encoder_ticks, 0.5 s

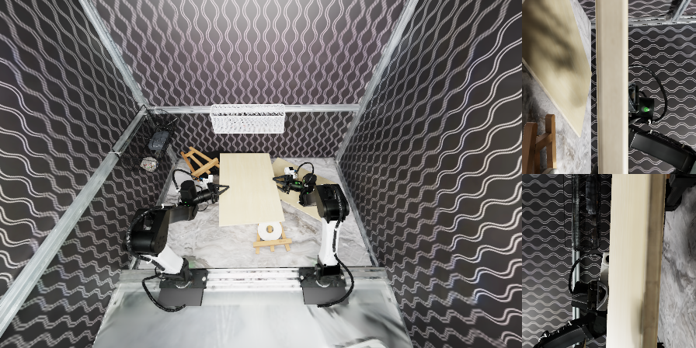R joints 4 124 57 73 -72 94, 432 -113 160, 24 97 4, 3 4 -100, 35. L joints -4 95 37 46 57 -77, 375 137 182, 47 -87 -13, 1 -14 99, 8. Camera -128 -37 911, 63 0 -78, -1 -100 0
2099,3460,2697,2876,1232,3117,35,2002,3127,2467,2566,2696,1177,8

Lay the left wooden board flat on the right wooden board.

1987,3205,2630,2523,1235,2806,48,1985,3140,2469,2579,2707,1169,0
